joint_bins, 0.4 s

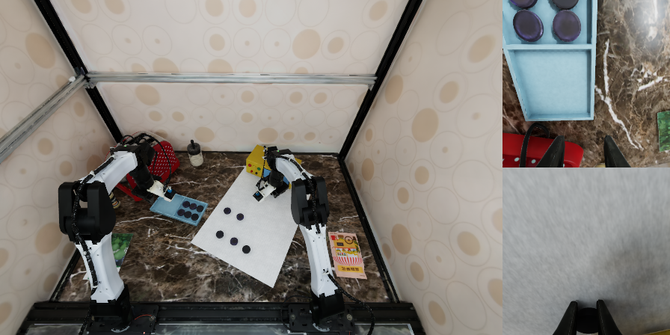R joints 14 142 121 -68 1 -115, 469 -193 20, 2 -1 -100, 78 63 1, 20. L joints 1 119 100 -72 0 109, 393 304 95, -2 0 -100, -95 32 2, 35. Camera -115 -70 845, 67 -2 -74, -1 -100 2

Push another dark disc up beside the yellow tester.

132 114 139 102 129 127 54 128 128 128 128 128 128 98
